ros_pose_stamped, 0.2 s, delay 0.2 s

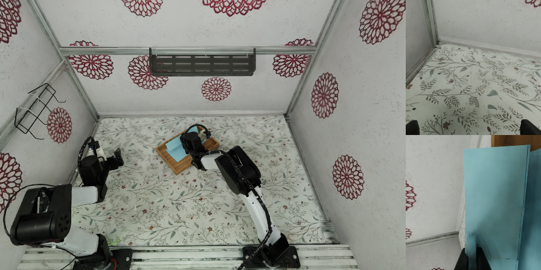R 536 33 71, 86 39 -32, -26 -20 -94, 8. L 399 363 121, 94 15 -29, 18 -98 9, 92. Camera -134 -55 875, 64 -1 -77, -1 -100 0
right_pose: {position: {x: 0.5364, y: 0.0329, z: 0.0714}, orientation: {x: -0.700, y: 0.413, z: -0.334, w: 0.478}}
right_gripper: {position: 0.0082}
left_pose: {position: {x: 0.3990, y: 0.3632, z: 0.1210}, orientation: {x: -0.797, y: -0.100, z: -0.595, w: 0.019}}
left_gripper: {position: 0.0922}

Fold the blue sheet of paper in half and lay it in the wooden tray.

right_pose: {position: {x: 0.5250, y: 0.0233, z: 0.0869}, orientation: {x: -0.688, y: 0.408, z: -0.342, w: 0.493}}
right_gripper: {position: 0.0000}
left_pose: {position: {x: 0.3990, y: 0.3633, z: 0.1211}, orientation: {x: -0.797, y: -0.100, z: -0.595, w: 0.019}}
